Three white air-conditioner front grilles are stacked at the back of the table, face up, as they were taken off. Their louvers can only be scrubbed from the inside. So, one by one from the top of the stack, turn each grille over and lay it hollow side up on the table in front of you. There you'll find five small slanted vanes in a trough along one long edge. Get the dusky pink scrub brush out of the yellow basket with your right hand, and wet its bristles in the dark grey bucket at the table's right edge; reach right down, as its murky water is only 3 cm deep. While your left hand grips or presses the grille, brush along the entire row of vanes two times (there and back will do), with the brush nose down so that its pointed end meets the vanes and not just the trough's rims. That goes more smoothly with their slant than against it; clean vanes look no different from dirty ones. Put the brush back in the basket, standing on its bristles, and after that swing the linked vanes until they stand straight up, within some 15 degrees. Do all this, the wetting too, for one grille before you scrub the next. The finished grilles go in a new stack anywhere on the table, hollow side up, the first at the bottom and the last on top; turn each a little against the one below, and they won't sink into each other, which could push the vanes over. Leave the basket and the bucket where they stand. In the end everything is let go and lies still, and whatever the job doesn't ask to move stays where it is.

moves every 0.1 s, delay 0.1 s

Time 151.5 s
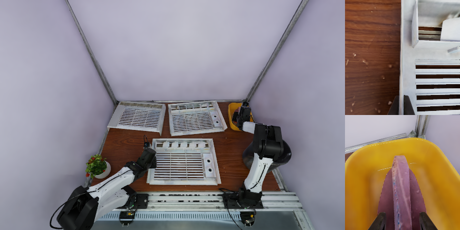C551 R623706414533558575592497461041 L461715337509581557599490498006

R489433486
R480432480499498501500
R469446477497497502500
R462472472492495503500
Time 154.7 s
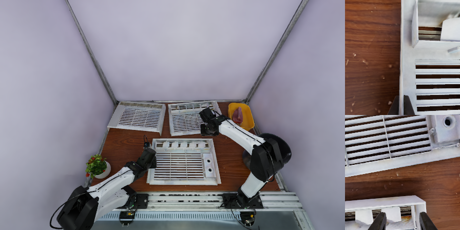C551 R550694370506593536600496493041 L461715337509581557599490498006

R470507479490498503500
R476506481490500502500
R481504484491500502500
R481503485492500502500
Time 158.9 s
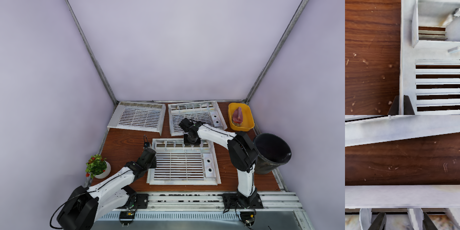C551 R525712361499598520600501499042 L461715337509581557599490498006

R497499500
hold
hold
hold
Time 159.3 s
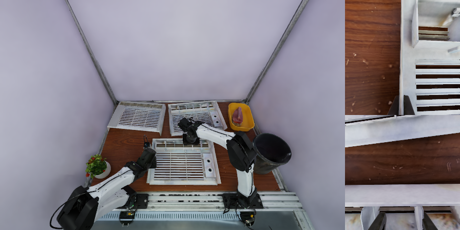C551 R524712361500598520600501499042 L461715337509581557599490498006

R507497500 L500500500500500500537
R513494500 L500500500500500500537
R515480499 L500492496501500499525
R515465498 L502483493
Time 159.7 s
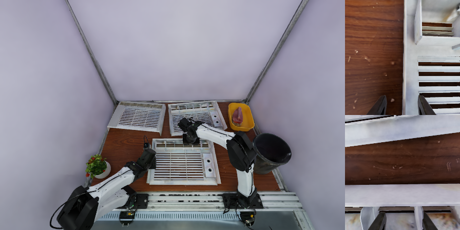C551 R525712361500598519600500499042 L460716336508583556600492498041

R515450498502500500500 L502476490502500498500
R510454501504500501500 L503479494502499498500
R520464490507500502500 L502475492502499498500
R531478477508500501500 L501469489502498497500
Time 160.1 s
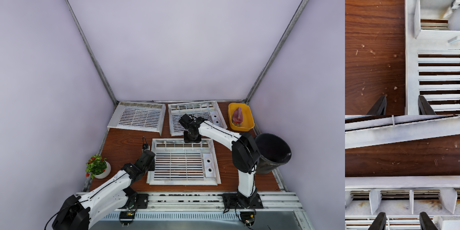C551 R526701360499598521600502498042 L459712331507583555600493498041

R532487476507500500500 L502469490502498496500
R530488479510501501500 L495468500504496495500
R528491482513501503500 L488472507503495494500
R528495481513501503500 L487476509503495494500
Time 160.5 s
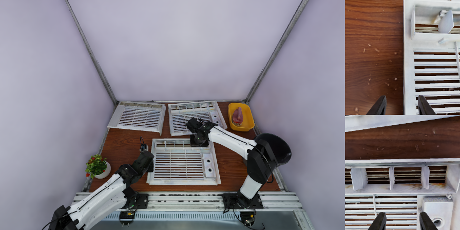C551 R537699350500597525600501498042 L457704329507581558600491501041

R527493479514501503500 L489476515504497492500
R525491481516501504500 L493477520506500491500
R524493481514501504500 L494479523506500491500
R527494480514502504500 L496475528509502490500
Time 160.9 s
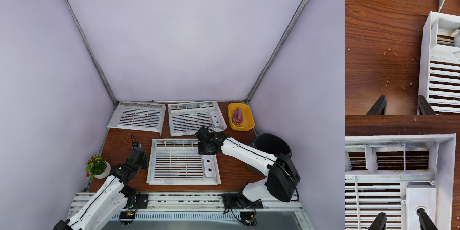C551 R545698341498594533600503499042 L449702332504582558599488510041

R527495480514502504500 L497472533511502489500
R526497480513502503500 L497471534512502489500
R526497480513502503500 L495469538513502489500
R526497480513502503500 L491466543514502488500
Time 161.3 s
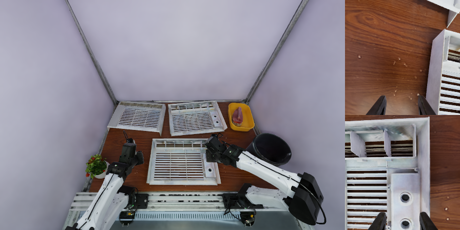C551 R553697331494590544600507499042 L443700338506580559597481517041

R526499480512503502500 L489465544515501488500
R522504488510503501500 L488463546516501489500
R518510496507503500500 L488462547517501489500
R516516500505503499500 L484460549517500489500
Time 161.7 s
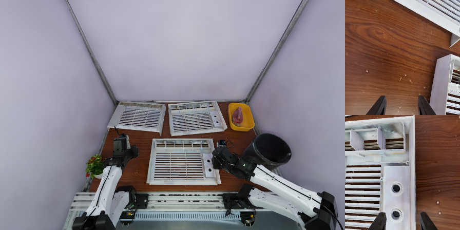C551 R559696326491585552599510500042 L436698345507579561593473524041

R510511503504502499500 L490463541517502492500
R505508508505502501500 L490462541517501492500
R502508513505502501500 L487463542517500492500
R502511514505501500500 L481463546517498491500
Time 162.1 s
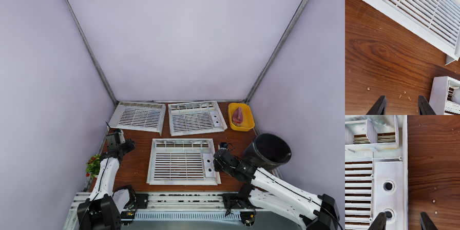C551 R561701325493585553600510498042 L429694355511575566589463527041

R502509511504500500500 L485465540516498493500
R500513514504500501500 L495468529515501495500
R500517517504500501500 L502471521513503497500
R499518517504500501500 L503473517512503498500
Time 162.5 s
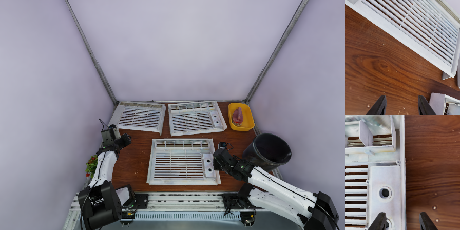C551 R562705328495585553600507497042 L425692361512571570586458529041

R496515516504499502500 L502475516511502498500
R495510515505498503500 L502476515510502499500
R496508514505499504500 L501476514510502499500
R497508512504499503500 L501479512509502499500
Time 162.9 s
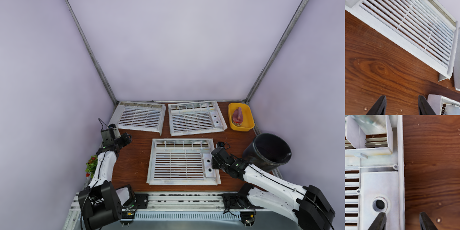C551 R561710332496585553600507497042 L425689363513568572586456526041

R497508510504499503500 L501485509506501499500
R498508509503499502500 L501492504503501500500
R499508509503499502500 L501497501
R500506508503499502500 L500499500
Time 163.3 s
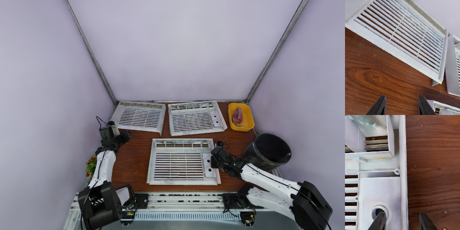C551 R561712334495584553600507497042 L425686365514564576586454523041

R500504506503499502500
R500502504503499502500
R501502503503499502500
R501502502
